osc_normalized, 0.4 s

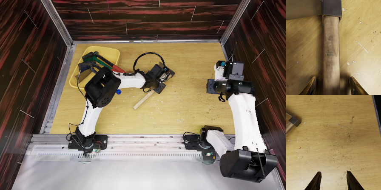R 236 -333 180, 56 -5 -83, -8 -100 0, 39. L 347 -89 14, 39 -41 -82, -72 -69 0, 55. Camera -169 -1 829, 48 2 -88, 0 -100 -2

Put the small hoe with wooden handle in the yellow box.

[0.000, 0.000, 0.000, 0.000, 0.000, 0.000, 0.09, 0.007, -0.014, 0.018, -0.012, -0.013, -0.007, 0.67]
